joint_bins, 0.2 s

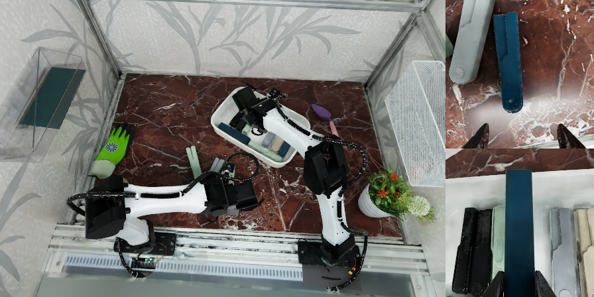R joints 37 126 107 -48 30 63, 460 -71 105, 56 -21 -80, -50 -86 -13, 25. L joints -73 84 58 -51 -18 -64, 138 46 93, 36 -8 -93, -13 -99 4, 63. Camera -134 45 950, 47 2 -88, 6 -100 1

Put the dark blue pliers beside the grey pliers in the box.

128 128 128 127 128 128 38 128 127 127 129 128 129 171
